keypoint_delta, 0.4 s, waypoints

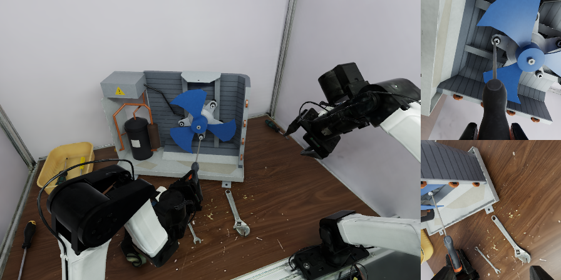R 233 378 500, -34 80 50, 68 57 -46, 61. L -54 524 509, 21 2 98, -32 -94 9, 30. Camera 657, 0 59 80, 100 0 0

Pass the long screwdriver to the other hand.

R499500499497497503504503499 L493500484505525497487469503
